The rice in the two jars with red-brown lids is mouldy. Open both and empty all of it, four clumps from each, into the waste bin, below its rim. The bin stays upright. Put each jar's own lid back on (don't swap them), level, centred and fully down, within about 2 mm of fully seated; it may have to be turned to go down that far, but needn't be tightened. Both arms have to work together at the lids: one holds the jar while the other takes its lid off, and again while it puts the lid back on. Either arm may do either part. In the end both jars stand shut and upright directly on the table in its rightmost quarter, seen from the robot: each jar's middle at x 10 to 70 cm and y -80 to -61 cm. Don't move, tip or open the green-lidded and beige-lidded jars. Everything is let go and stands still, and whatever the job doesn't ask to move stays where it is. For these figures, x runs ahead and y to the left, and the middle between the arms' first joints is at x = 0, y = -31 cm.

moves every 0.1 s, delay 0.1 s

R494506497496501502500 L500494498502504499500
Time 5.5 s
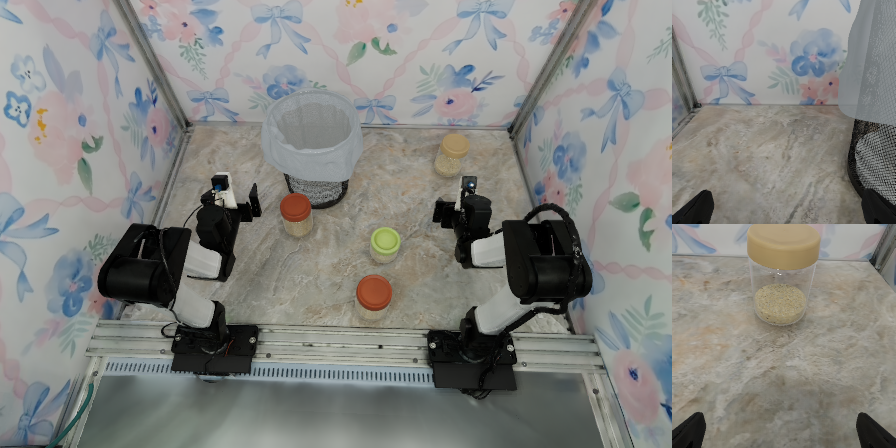C559 R583701390512543589599494489094 L432684392502511599600501498094

R488512494491503504500 L500487496504507497500
R470510492487504507500 L493471489510512496500
R456502493486505509500 L487455483515514496500
R443486493488506509500 L481444476519516499500
R439480490489507508500 L482439471520518502500
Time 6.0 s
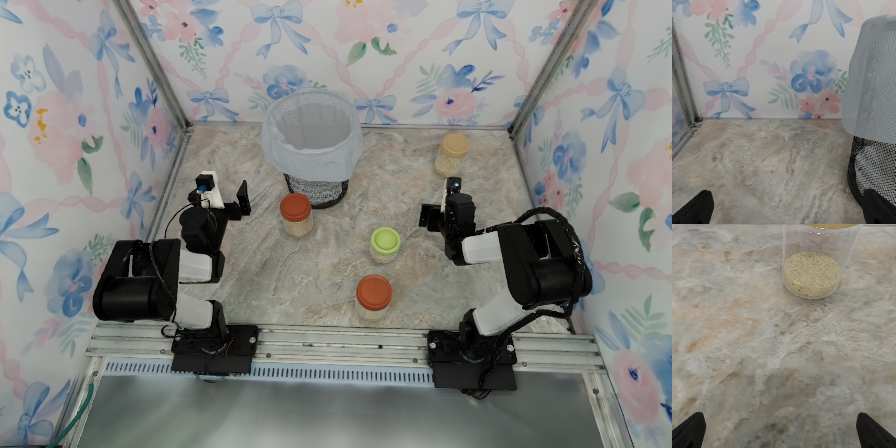C559 R571704388507555583600499492094 L425675389507501600600499493094

R439479484489509505500 L483441467518518507500
R443480479488510502500 L486444465515518512500
R446478477489511499500 L489447466512515516500
R448478476491511496500 L488447469510512518500
R449481475492511494500 L493458476507509516500
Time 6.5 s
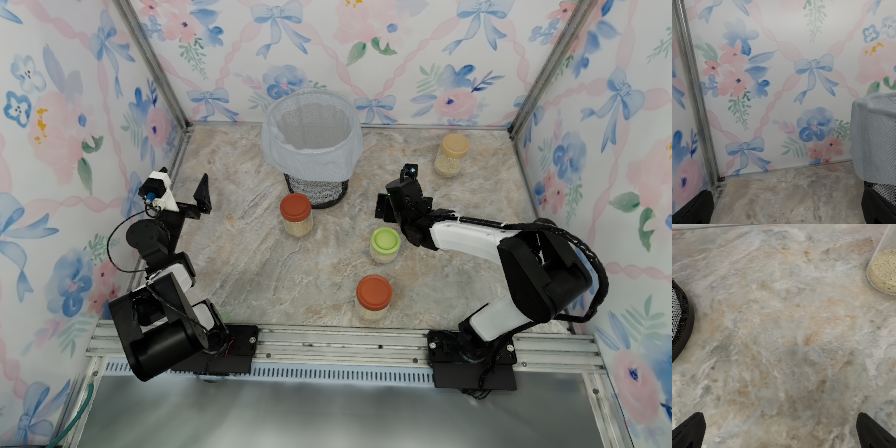C559 R538693385501563578600506494094 L410651377517478596598512486094

R451485473493511492500 L497469482504506512500
R451483474497511491500 L503482490502506507500
R450481475500511490500 L505487494501504505500
R448481478504511490500 L504491497501503503500
R447481480507510490500 L503491498501502502500
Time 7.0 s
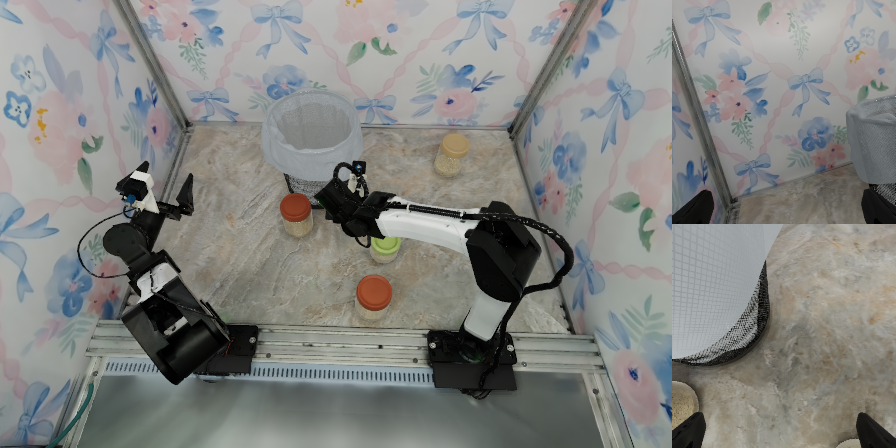C559 R507684377505567574600503491094 L408643372524476594595524481094

R447485482510510491500 L500492499
R447488484512509491500 L500492499
R450494486513508493500 L499493499
R454498488513506494500 L500495499
R470500491512505495500 L499498500
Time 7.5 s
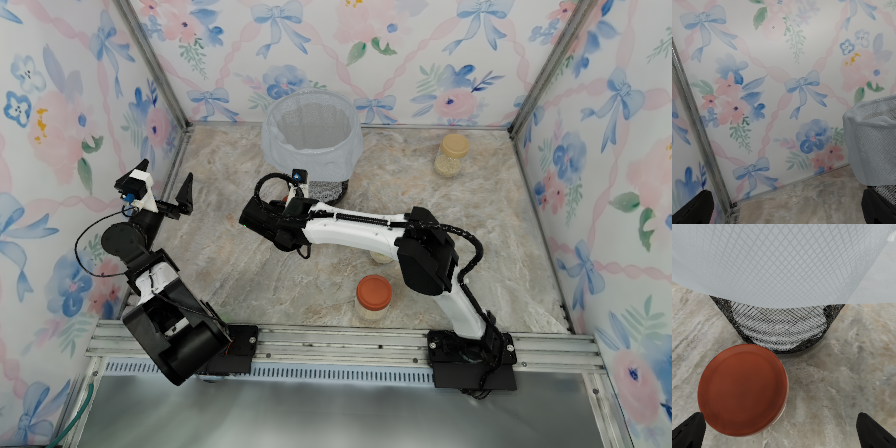C559 R476681371510559580599501487094 L409642371526476593595526480094

R482499494510504496500
R498496498508504495500
R504493502506504496500
R507493502505503496500
R507495502505502496500
